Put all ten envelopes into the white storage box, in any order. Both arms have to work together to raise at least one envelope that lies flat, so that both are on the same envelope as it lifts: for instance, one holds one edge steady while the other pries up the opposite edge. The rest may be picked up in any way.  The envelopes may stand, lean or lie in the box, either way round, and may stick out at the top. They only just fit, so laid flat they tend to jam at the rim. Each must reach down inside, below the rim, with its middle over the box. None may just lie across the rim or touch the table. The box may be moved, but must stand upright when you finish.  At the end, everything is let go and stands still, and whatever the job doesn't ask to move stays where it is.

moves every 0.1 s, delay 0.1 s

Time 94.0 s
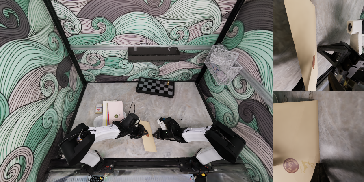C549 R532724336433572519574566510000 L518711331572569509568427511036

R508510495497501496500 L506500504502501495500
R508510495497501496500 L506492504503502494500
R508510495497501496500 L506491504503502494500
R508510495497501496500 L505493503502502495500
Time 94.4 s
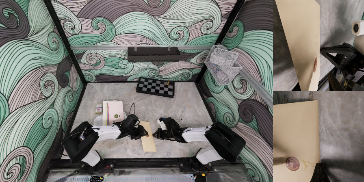C549 R532724336433572519574566510000 L519713331573568509567427511036

R508510495497501496500 L504494502502501495500
R508510495497501496500 L503495502501501496500
R508510495497501496500 L501497502
R508510495497501496500 L501497502
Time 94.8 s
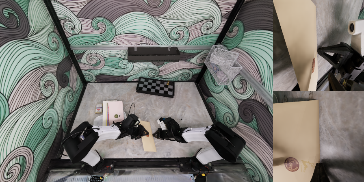C549 R532724336433572519574566510000 L519712332575565509565424509036

R508510495497501496500
R508510495497501496500
R508510495497501496500
R508510495497501496500
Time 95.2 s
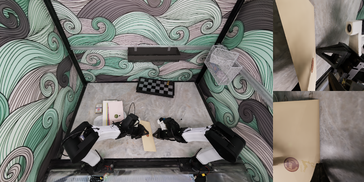C549 R532724336433572519574566510000 L520711332576565509564424509036

R508507495497501496500 L500500500501500501464
R508503495497501496500 L500500500501500501464
R508503495497501495500 L500500500501500501485
R507504495497500496500 L504495501
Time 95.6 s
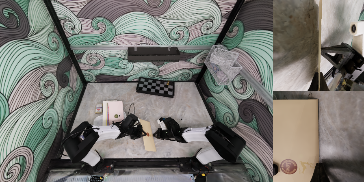C549 R533724336434572519575566510000 L518713332574566509565425511001

R509496496497500496500 L503491501
R512488496498500497500 L502487502
R516478497498500497500 L501479502
R516469501 L499471501
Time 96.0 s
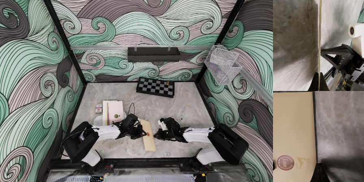C549 R535724334437576516578563508000 L519712332575566509565425510002

R511468512506501502500 L484471508500500498499
R507471518510501503500 L468477516497499499499
R509475524514501502500 L448482524496499498499
R512474530519502502500 L440482524497501497499
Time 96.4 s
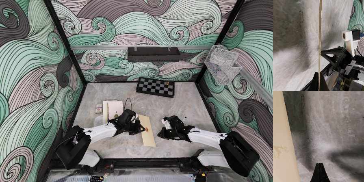C549 R541719335440578518580559506000 L511702340577562514561422511002

R517469540525503501500 L437476518502504493499
R520466545530504500500 L438471514505507489499
R525465547532504497500 L440467509511507485499
R527464547534504495500 L442464508515506482499
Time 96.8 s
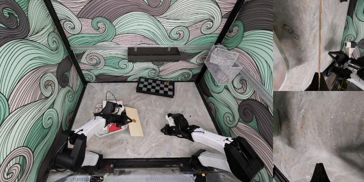C549 R549715344444575535582555513000 L488695352580555522555417508002

R529460548535505493500 L444463507520504480499
R530458548535505492500 L445460509524502479499
R532455548535506490500 L448466511527499480499
R534454547535507489500 L450472512530498482499
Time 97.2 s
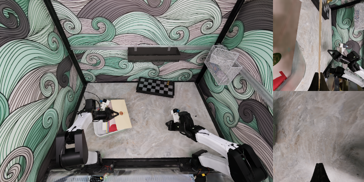C549 R557710354452570554587545519000 L468687358585538536543410493002

R535452545534507487500 L464491507529500490499
R537450544534507486500 L475506505528502497499
R537448541532507485500 L491515500523504503499
R536446539531507485500 L498519498519505506499
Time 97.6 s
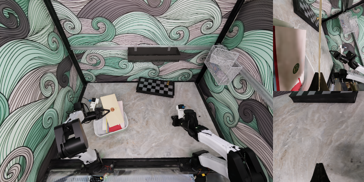C549 R568704364466561571594527521000 L455687362586522546539413469002

R532447536529507486500 L501519496512504504499
R530445534528506487500 L501518495506502501499
R527446532526506488500 L502517494
R525448530524506489500 L502515494
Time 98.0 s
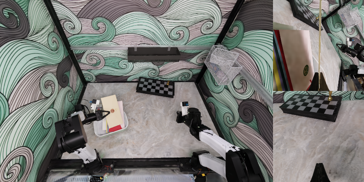C549 R579698372481552583598508518000 L454693362586522546544422456002

R520450527522505491500 L501511496498500497499
R518452525520505492500 L501508496497500497499
R513455521518503495500 L502505495497500497499
R508459518516502498500 L502504494496500496499
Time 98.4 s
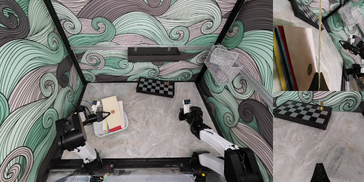C549 R584694376489547587599497514000 L454696363586522546544423454002

R505462515515501500500 L502503493496500496499
R503464514514501500500 L502503493496500496499
R504464513514501501500 L502503493496500496499
R503465513513501501500 L502503493495500496499
